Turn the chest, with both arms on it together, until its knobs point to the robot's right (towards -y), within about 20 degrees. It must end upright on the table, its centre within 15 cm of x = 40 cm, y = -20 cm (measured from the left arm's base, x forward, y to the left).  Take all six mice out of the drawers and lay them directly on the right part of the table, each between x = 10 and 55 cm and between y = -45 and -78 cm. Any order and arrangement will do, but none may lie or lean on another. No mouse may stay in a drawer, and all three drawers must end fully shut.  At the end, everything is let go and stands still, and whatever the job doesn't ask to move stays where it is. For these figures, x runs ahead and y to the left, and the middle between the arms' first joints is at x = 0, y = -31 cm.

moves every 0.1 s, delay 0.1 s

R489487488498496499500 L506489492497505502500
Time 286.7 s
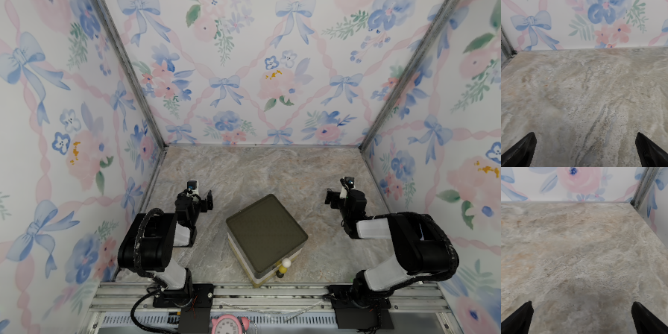C550 R602698380515542590599491487092 L446697377503531595600501497092

R479474477497492497500 L512478484495510504500
R467458464495488495500 L519462474493516506500
R461453458493485494500 L526459468489520508500
R461462452488485492500 L530467464483523509500
R464468451485486491500 L531476461478524510500
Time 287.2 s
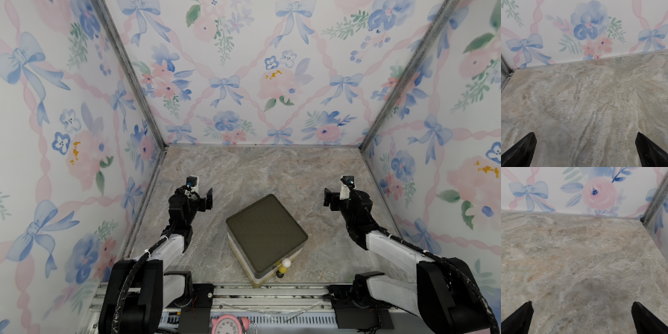C550 R589679369501539592599489503092 L451676370515530594598509482092

R465469450483487490500 L531484456475525511500
R467469448483488489500 L532486453475526511500
R468470446484488488494 L534484449476527511492
R470471444485489488494 L535480446478527511492
R471476442486491488483 L536480442479527510481
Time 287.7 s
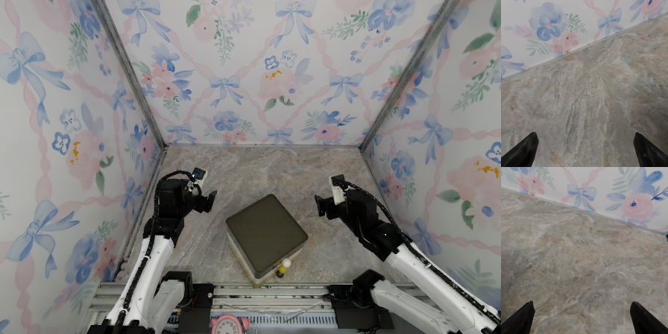C550 R568661350482551584593481531087 L462661357534551579587515453085

R472477442487492488486 L535481440480526510485
R473482443489494488473 L533486440481524510474
R475485446491495489480 L530489443482522510482
R480490454493498489475 L524495450484518509477
R486490462495500491485 L517498457486514509486
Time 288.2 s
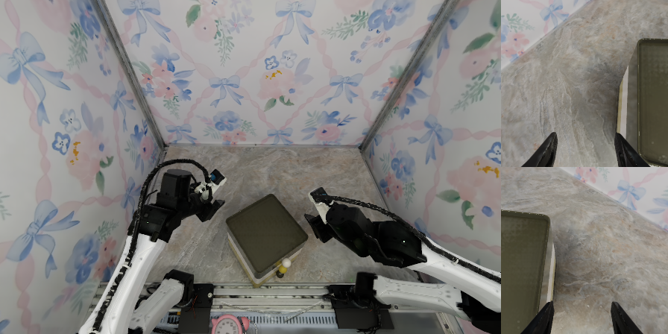C550 R548652325469564570580477556047 L476650339550567555565513425046

R494491474497503494485 L510500466489510507486
R499489482499504497492 L506499474492507506492
R505491493501505498500 L501499484495503504500
R507492499502505499500 L499499491497501503500
R508493504502504499500 L497499495
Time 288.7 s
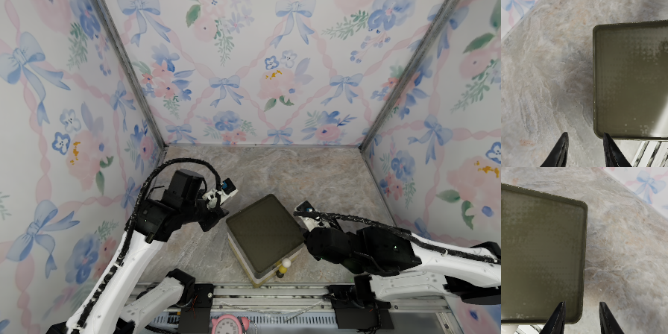C550 R544651317472569566577475558032 L480650330550575543556510418032

R506492504502503500500 L498498497
R504492504503503501500 L499496497
R503492503503502501500 L500495498
R503493503502502501500 L500496498
R503495502 L500498499
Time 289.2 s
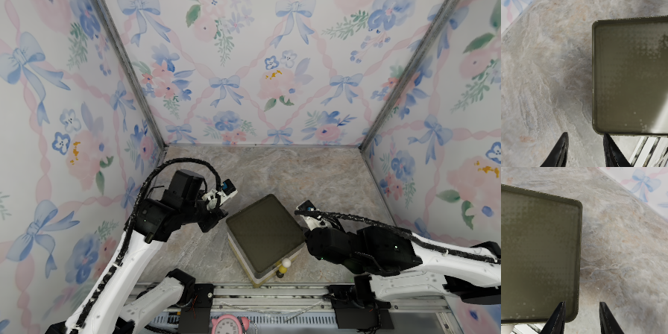C550 R545649317474569568578474557032 L479649330549575543556510418032

R502497501
hold
hold
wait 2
R497513506500501500500 L509512504
R493525512 L518525508500502500500
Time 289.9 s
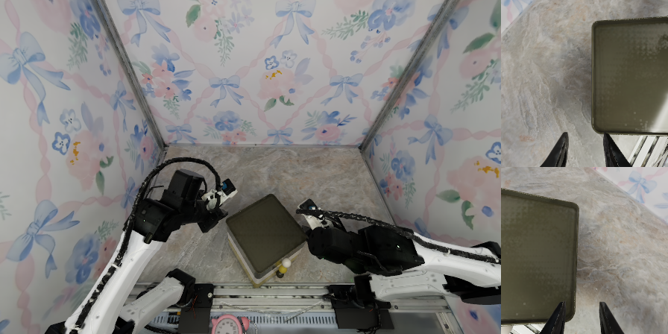C550 R545649318474568569579474556032 L480650329549576543556510418032

R491534515 L521534511
R488535515500500500500 L519535515
R486527511499498502500 L515526517503498498500
R485522508499497503500 L512520516504498497500
R487514504499496503500 L508511513504498497500
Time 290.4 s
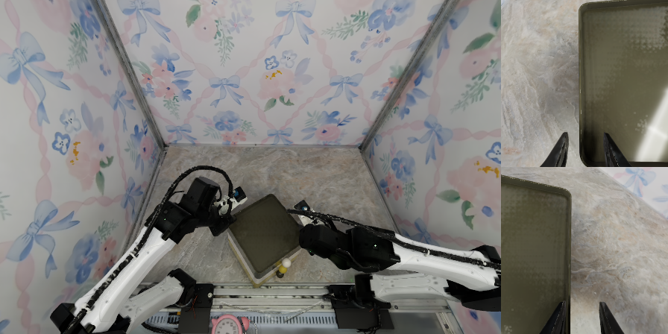C550 R545660324479568571581472551032 L486663331549578539554508416032

R489510501499496502500 L505505510504499498500
R491506499498496502500 L504501507503499498500
R494506498498497501500 L502502505
R496507498498497500500 L501504503
R496507498498497500500 L501505502
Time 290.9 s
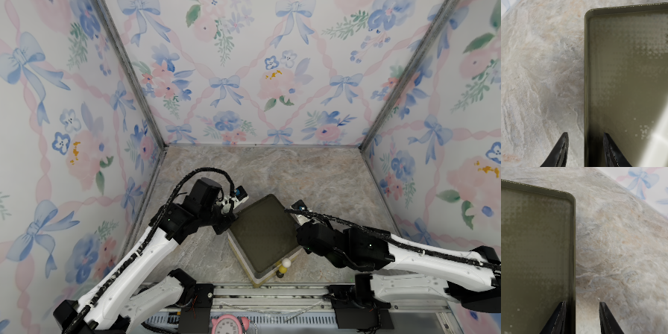C550 R543661325477567571581473552032 L487663333550575542555510417032

R497506498498498500500 L501504502
R498504498 L500502501
R499502499
hold
hold
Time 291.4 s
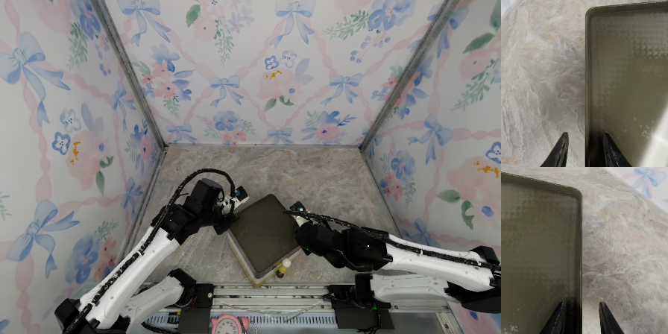C550 R542663324475568569580474554032 L488664334550575542555510417032

hold
hold
R501505501 L501505501
R500510502 L503510503
R500510502500500499468 L503509503500501501468
R501510501499500498468 L501509501499501502468
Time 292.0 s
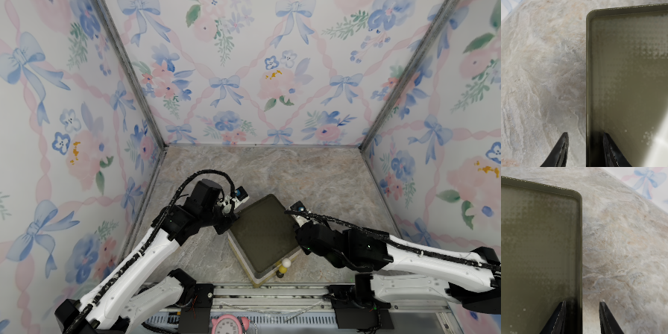C550 R541663325473567570581476554012 L489665335552573544555511417012

R502508500499500497488 L500508500498501502488
R503507500499500496500 L498508501498500503500
R503507500499500496500 L498508501498500503500
R503507500500501496500 L499508500498500503500
R503497500496500497496 L499497500495500503496
R503487500493500498496 L498486500492500504496
R502480504490498498496 L497477501490498504496
R501474509490496499496 L495471501491497502496
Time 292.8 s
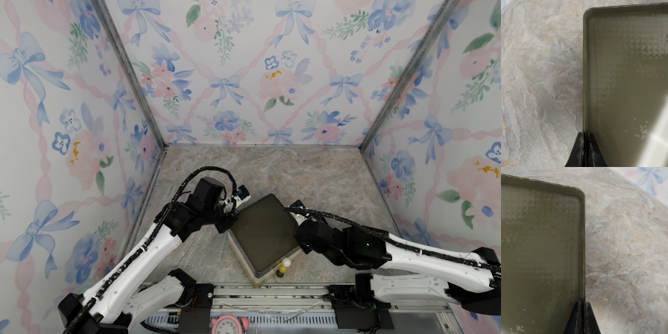C550 R541663325475572565581479555004 L489665335549579536555505416004

R498472520494491501496 L491473505495492500496
R495471530498486502496 L488471508499488499497
R494472539503483503497 L488473513503486498497
R492473545506481502497 L487474516505484498497
R493473537508483502497 L488475513505487497497
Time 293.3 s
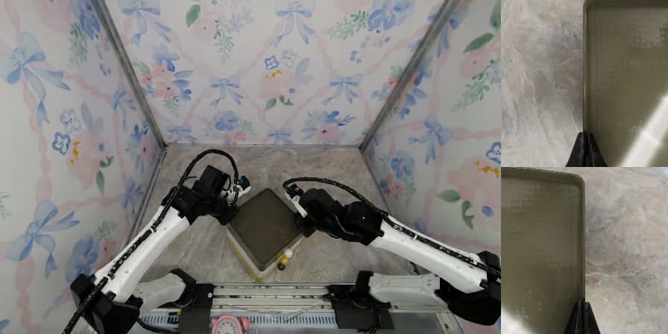C550 R540663336467580550574489567004 L487664338541584535565499424004

R492473539509483502497 L488475514506486497497
R491472542510482502497 L489475515506485497497
R492471538511484501497 L490475513506486497497
R491472541511483502497 L491475515506486498497
R490472544511482502497 L491475516506485498497
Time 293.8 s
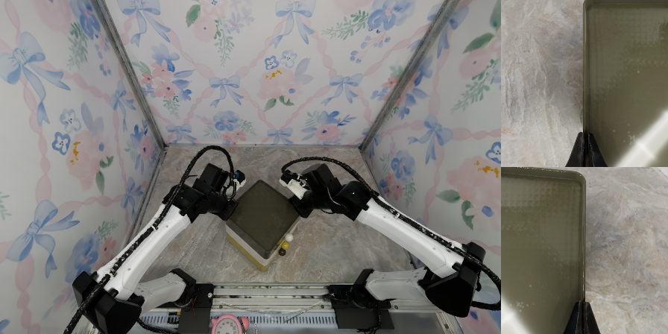C550 R537663348458581542561491578004 L485664342535584541577499436004

R491472540512484502497 L492474515506486498497
R489472543512483502497 L492475516507485498497
R488472544512482502497 L492475516507484498497
R489472540512484502497 L493475515507486498497
R488472542512484503497 L494475516507486498497
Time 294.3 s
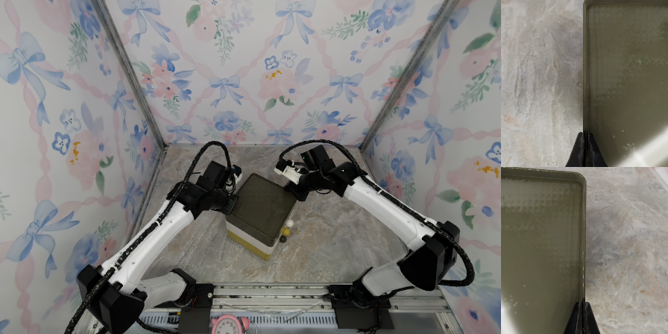C550 R533663362450580532546493588003 L483664347526585547587500451004

R488472543512483503497 L494475517507485498497
R488473539512484503497 L494474515507486498497
R486472542512483504497 L495474517507485499497
R486473543512482504497 L495474517507484499497
R488473539512484504497 L495474516508486499497
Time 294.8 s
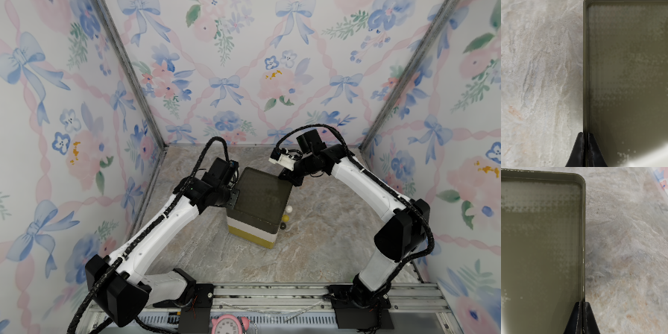C550 R530663375445580523531494595003 L483664351517585550594501467004

R487473538512484504497 L495474516508486499497
R487474537512484504497 L496474515508486499497
R487476535512485505497 L496475515508487500497
R489477531513487506497 L496476514509489500497
R493484521514490507497 L497482509511493501497
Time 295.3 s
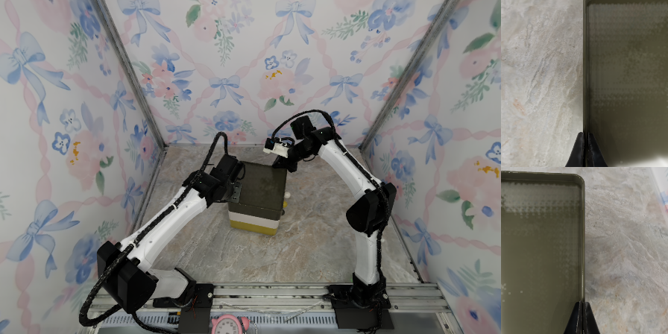C550 R525663387441579515516494598003 L482664355508585553598502482004

R495490517516492508497 L497488508512495503497
R495496516517494509497 L496494508514496505497
R496501516519495508497 L496499509515497505497
R496501516516496505497 L496499509513498505496
R496504516515496503497 L496502509510497504496
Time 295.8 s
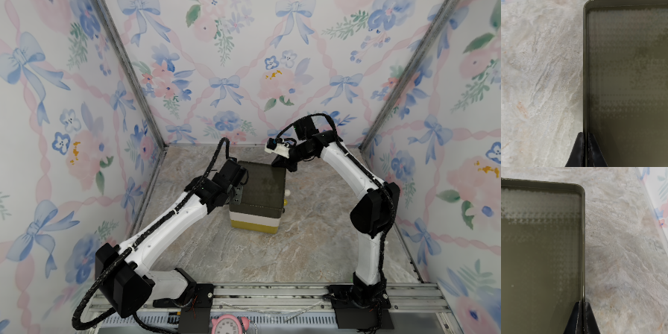C550 R524663388433572518514488598004 L482665355505579561599505484004

R496507515513497502497 L496505509507497505496
R496507514512497501515 L496505509506497505496
R496507514510497499515 L496505508504497505496
R496507513508498499512 L495505508503497504496
R496508507503499498500 L495505507502498504496
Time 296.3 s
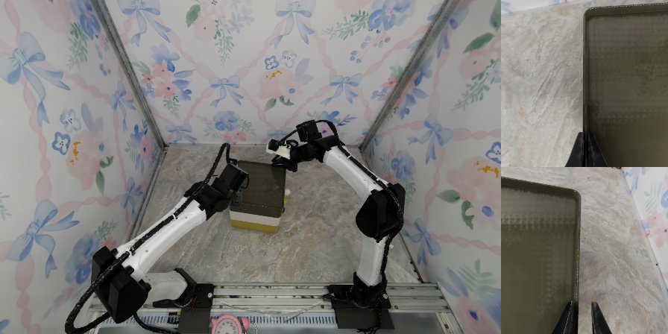C550 R524663390431568524512478597018 L483665356504576565599507485004

R496508506 L495505506502498504496
R497508505 L496505505501498504496
R497505503501500499512 L496505504501498504496
R498502502500500499512 L496505504500498504496
R499500498498500499506 L496505503500498504496
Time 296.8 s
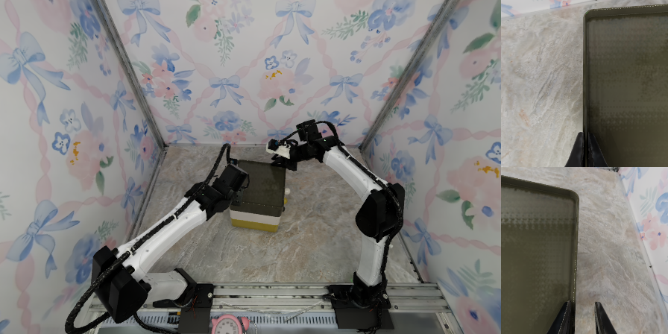C550 R524663392431567527512474596029 L483665357504575566599508485004

R498498495497500499500 L496505503500498504496
R498496493497500499500 L496505503500499503496
R498494492497500499500 L496505503500499503496
R498494492 L496506502499499503496
R498494492 L496505502499498503496
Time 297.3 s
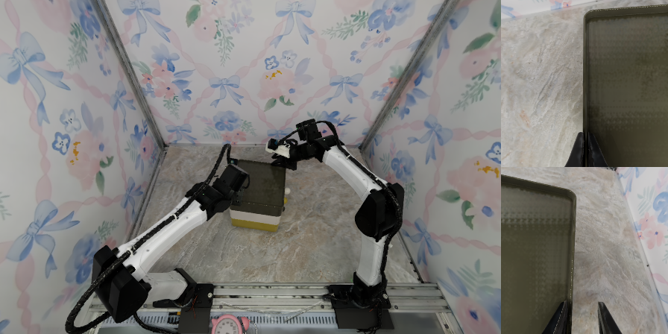C550 R525663393432568527512474596029 L483665357504574567599508485004

R498494492 L496505501499498503496
R497494492497499500500 L496505501499498503496
R497494493 L496505500498498502496
R497494495 L496505499498498502496
R498494498 L496505499498498502496
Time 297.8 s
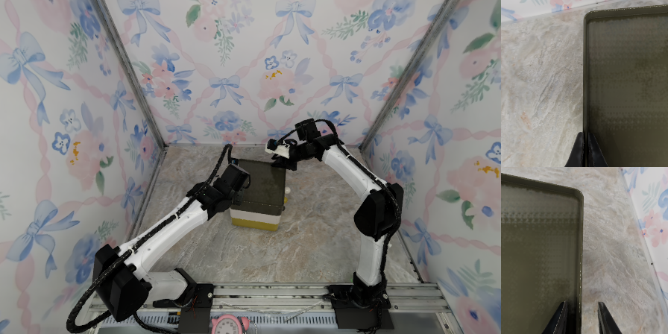C550 R524663391433570525511477597029 L483665358503574567598509485004

R499494500 L495505499498498502496
R499494500 L495505499498499502496
R499494501 L496505499498499502496
R499494501 L496505499498498502496
R499494501 L495505499498498502496
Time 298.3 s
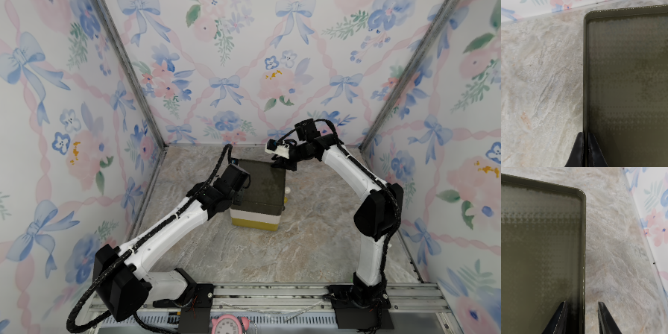C550 R524663390433570525512477597029 L483665358503574567598509485004

R499495501 L496505499498498502496
R499496500 L496505499498498502496
R499496500 L495505499498498502496
R500496501 L495505499498498502496
R500497501 L495505499498498502496
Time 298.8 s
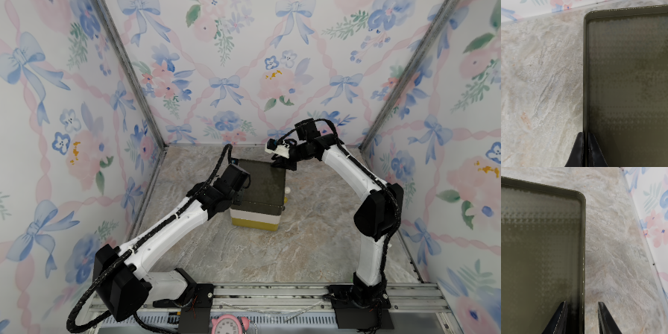C550 R524662391432569525512477597029 L483665358503574567598509485004

R500497500 L496505499498498502496
R500498500 L496505499498498502496
R501498500 L495505499498498502496
L495505498498498502496
L495505498498498502496
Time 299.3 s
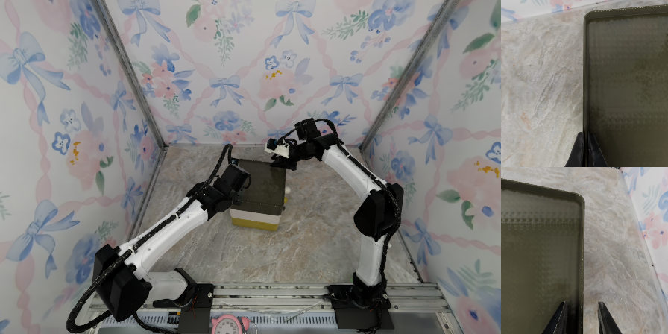C550 R524662391432569525512477597029 L483665358503574567598510485004

L495505499498498502496
L495506499498498502496
L496505498498498502496
L496505498498498502496
L495505498498498502496
L495505498498499502496
R516490495500500502500 L498504499499499501496
R531481491 L500502500500500500496
R551486480498500507500 L500502500
R564496472496499511500 L500502500
R560521463494497515500 L500502500
R548534464495496518500 L500502500
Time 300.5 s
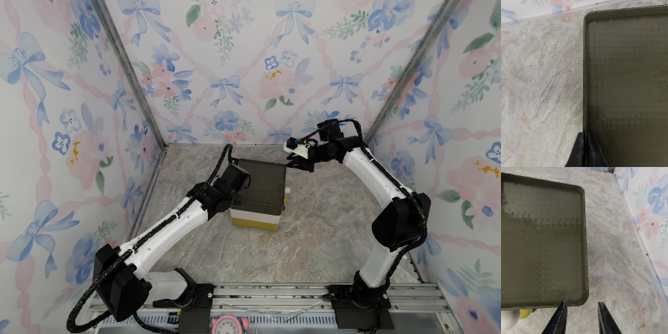C550 R544657383427563526518481596029 L483665358503574568598510485004

R522552466496494519509 L500502500
R504559470498494520509 L500502500
R491562474500495520510 L500502500
R489561479502497520506 L500502500
R489556484503498520508 L500502500
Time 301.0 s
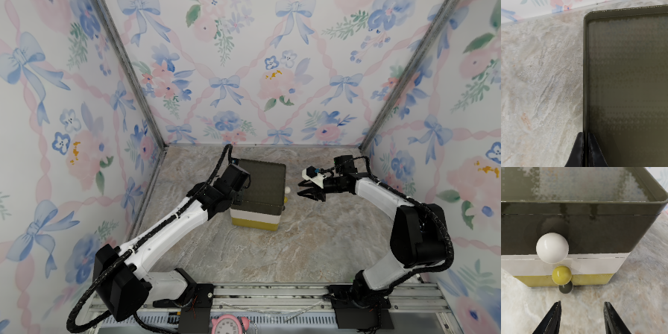C550 R550685366414548518518496598043 L483665358503574568598510485004

R489555487503499520505 L500502500
R488552495502499517500 L500502500
R486548500502500515500 L500502500
R486531507504500512500 L500502500
R487521507504499510500 L500502500
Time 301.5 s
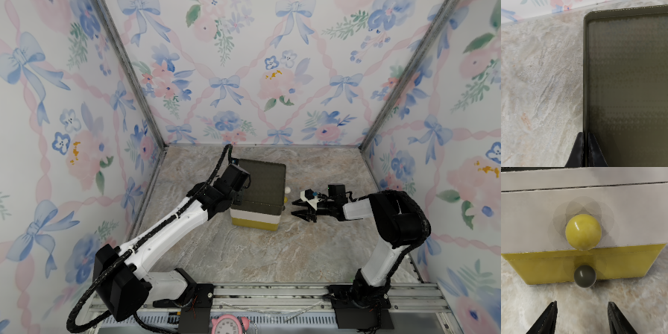C550 R546707362407531518520502598048 L483665358503574568598510485004

R491509505504499507500 L500502500
R495505502502499505500 L500502500
R497505498 L500502500
R498509496 L500502499
R499513494496500500500 L500502500
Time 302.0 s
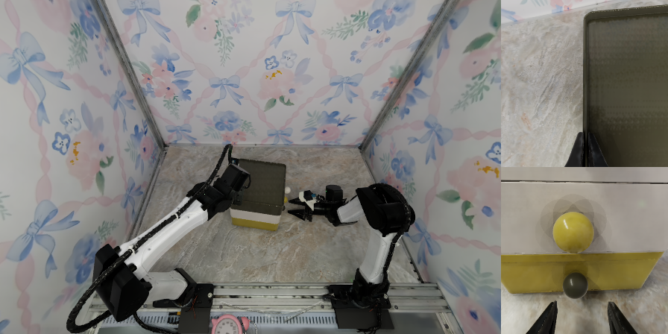C550 R544706365405523520519495598048 L483665358503574568598510485004

R499515493495500499500 L500502500
R499513494495500499500 L500502499
R499508496496500499500 L500502499
R500504499 L499502499
R501503500 L500502500
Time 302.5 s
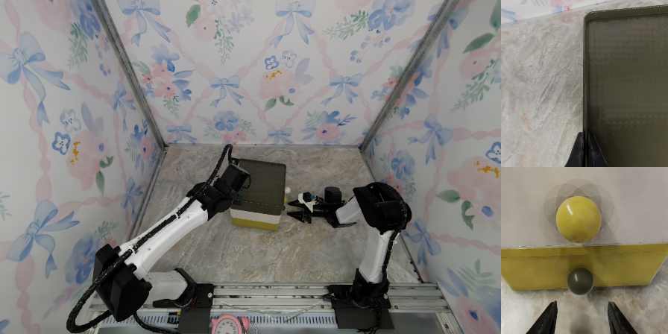C550 R544709363405524518518499598048 L483665358503574568598510485004

R501503500 L500502499
R501503500 L500502499
R500502500 L500502499
L499502499
L500502499
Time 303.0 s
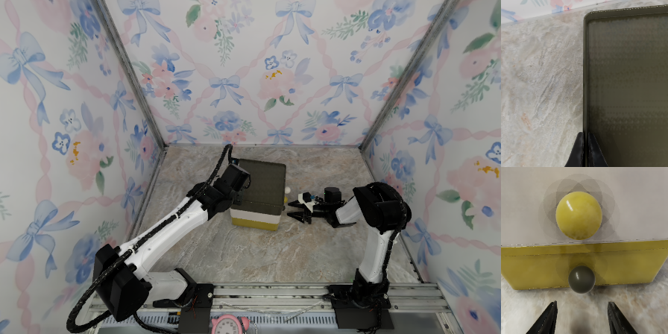C550 R544709363405525518518500598048 L483665358503574568598510485004

L500502499
R487500503 L499502499
R475499505 L500502499
R470498506502500500495 L500502499
R474494511503502501495 L500502499
R485492514504503501494 L500502499
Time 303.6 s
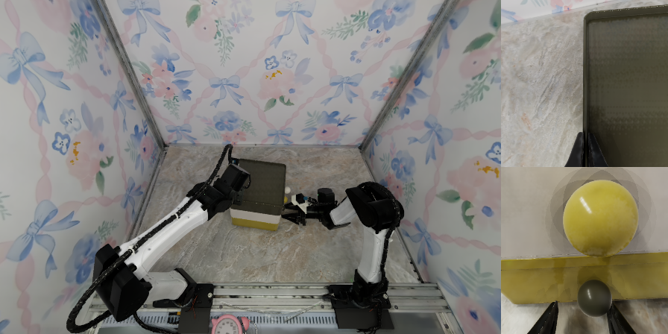C550 R536711362405526515517503599043 L483665358503573568598510485004

R490492511503502501500 L500502499
R494492509503502501494 L500502499
R494492508504501501494 L500502499
R494492507504501501494 L500502499
R494492506505500502494 L500502499
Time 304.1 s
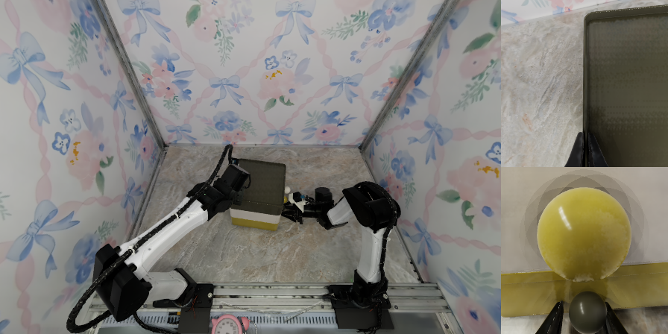C550 R535711363405527518519503598035 L483665358502573568598511485005

R494492505504499502494 L500502498
R494491504504499502494 L501502498
R494492503504498502494 L501502498
R494492502504498502494 L501502498
R495492502504498502495 L501502498
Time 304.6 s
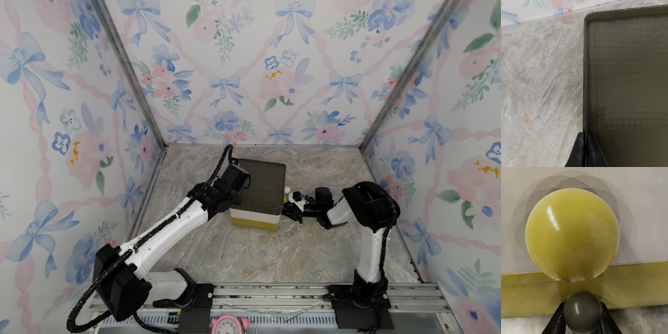C550 R535711364405527519520503598029 L483665359502573569598512486005

R495492501504498501495 L501502498
R512492499503499499507 L502502498
R528493496503500497500 L502502498
R548494493502501495500 L502502498
R564494488501502493500 L502502498
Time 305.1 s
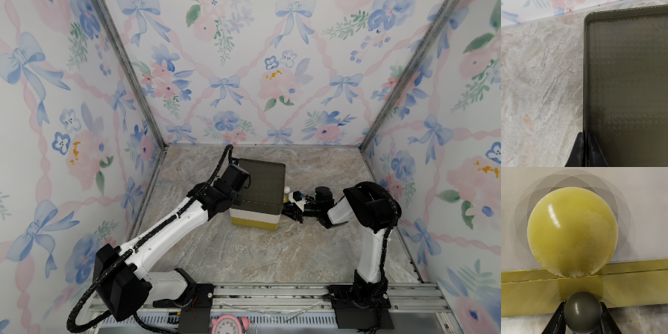C550 R537711364406529518520503598029 L482665359501573569598512486005

R573494487501503492500 L502502498
R574495485501503492500 L501502497
R571495484501502492500 L500502496
R566495484500502493500 L500502496
R554494485500501493500 L500502495
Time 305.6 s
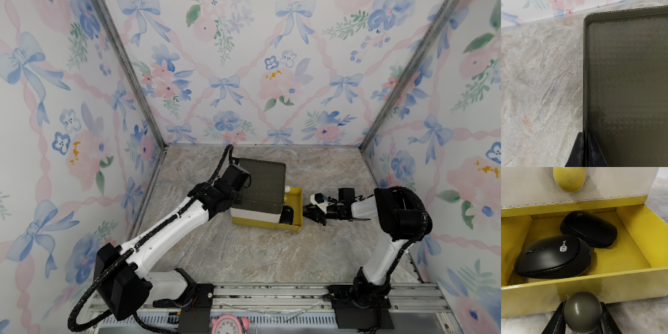C550 R565711361410538523525502597029 L483665359502572569598511486005

R544494485500501494500 L499502495
R527494487500500496500 L499502495
R516494488 L499502495
R508494489 L499502495
R506494490 L499502496
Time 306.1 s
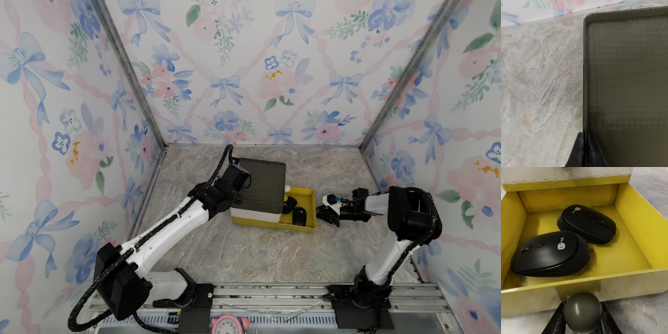C550 R574711360413544523526500597029 L483665359502572569598511486004

R506494491 L499501496
R506494491 L499501496
R504494491 L499501497
R501494492 L499501497
R499494494 L499501497
